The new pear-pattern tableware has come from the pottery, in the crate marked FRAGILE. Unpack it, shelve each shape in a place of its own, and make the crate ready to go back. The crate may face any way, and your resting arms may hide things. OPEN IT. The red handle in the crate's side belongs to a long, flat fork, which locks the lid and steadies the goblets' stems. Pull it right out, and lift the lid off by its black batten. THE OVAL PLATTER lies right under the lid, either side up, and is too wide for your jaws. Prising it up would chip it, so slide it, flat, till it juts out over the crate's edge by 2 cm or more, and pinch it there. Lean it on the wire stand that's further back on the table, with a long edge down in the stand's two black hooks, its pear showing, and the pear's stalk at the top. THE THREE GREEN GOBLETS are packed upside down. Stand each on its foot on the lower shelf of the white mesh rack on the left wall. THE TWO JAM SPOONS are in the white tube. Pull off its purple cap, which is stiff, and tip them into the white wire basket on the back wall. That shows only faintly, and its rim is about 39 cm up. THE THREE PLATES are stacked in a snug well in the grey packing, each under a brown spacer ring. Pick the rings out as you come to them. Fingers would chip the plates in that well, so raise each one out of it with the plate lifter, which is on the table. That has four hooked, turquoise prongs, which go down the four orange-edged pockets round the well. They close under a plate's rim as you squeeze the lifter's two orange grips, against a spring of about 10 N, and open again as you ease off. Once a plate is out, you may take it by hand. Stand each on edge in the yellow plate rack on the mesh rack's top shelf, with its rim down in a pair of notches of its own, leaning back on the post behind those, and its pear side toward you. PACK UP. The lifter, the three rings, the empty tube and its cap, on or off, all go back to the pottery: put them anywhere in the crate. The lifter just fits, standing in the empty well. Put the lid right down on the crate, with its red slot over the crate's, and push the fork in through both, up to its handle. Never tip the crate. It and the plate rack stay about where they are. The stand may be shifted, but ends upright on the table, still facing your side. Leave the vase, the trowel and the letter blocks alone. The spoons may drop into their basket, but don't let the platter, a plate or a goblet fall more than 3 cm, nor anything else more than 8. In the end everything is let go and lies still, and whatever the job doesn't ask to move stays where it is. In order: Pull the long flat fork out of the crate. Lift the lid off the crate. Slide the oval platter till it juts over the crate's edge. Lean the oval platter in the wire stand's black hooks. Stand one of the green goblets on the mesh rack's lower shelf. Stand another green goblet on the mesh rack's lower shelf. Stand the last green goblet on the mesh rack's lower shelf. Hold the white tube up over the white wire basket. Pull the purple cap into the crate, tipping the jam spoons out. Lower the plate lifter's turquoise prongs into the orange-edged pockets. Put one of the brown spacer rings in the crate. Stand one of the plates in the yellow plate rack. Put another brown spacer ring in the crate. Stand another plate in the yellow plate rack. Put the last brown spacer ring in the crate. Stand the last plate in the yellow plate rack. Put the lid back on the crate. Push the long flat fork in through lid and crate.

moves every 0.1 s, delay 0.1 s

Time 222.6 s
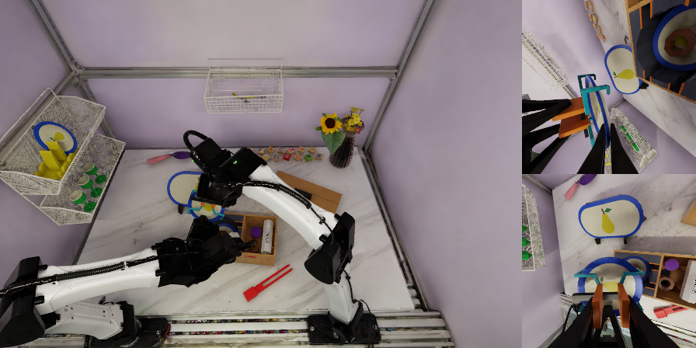C550 R463654357462587531592540500043 L458663347488539591460582459004

R498499499500500501512
L498499501
L498497501
L498498500
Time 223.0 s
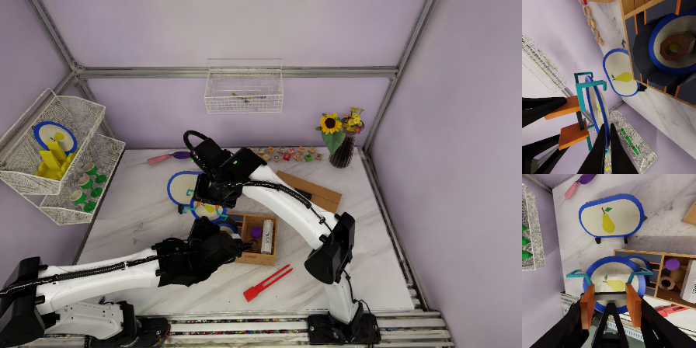C550 R463654357462587531592540500062 L459664347489541591459581458004

R499503505500500500500 L495500496501498500496
R499506511499499499500 L491502491500497501496
R500506518 L492500485
R501507522498499497500 L494498481501498501496
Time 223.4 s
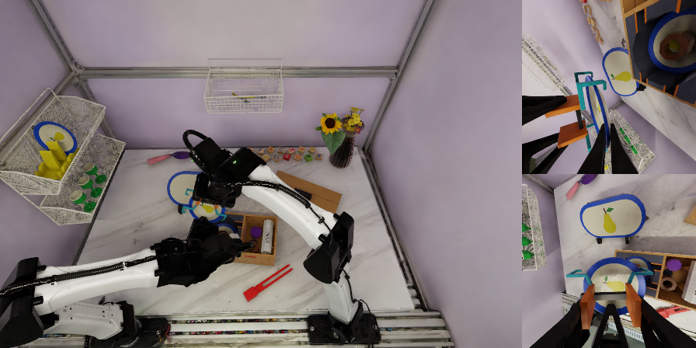C550 R461654358461587531591541500062 L457664346488541590461582457004

R504504527499500498500 L498497477
R503500531501501500500 L500496477
R503497520 L499495477502498500496
R504498508 L497494479502496499496
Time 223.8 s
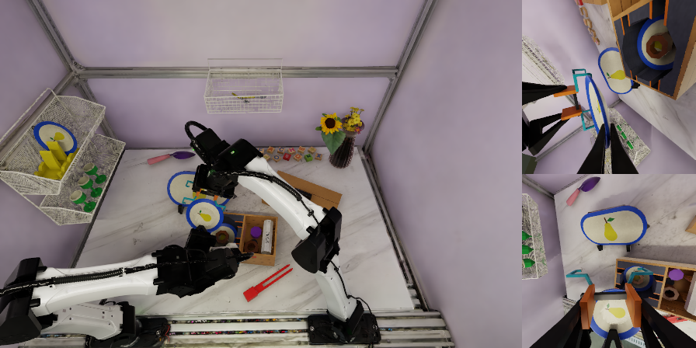C550 R460654367461586532591542499062 L457665339489542590460581457004

R507492512503499501500 L491499477502496503496
R509484522506501504500 L486504475503497506496
R530491518505506500500 L462501487503491507496
R550499512502511496500 L441495500503483506496
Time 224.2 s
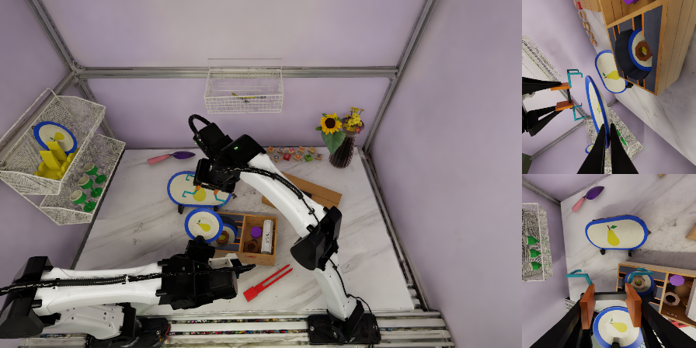C550 R461652370459584534590544500062 L456667332489544589463581455004

R570509497499514491500 L425490511504478505496
R578505490499517490500 L420486515505476504496
R581504487500518489500 L426482517509475499496
R581507488499519488500 L433479519513474494496
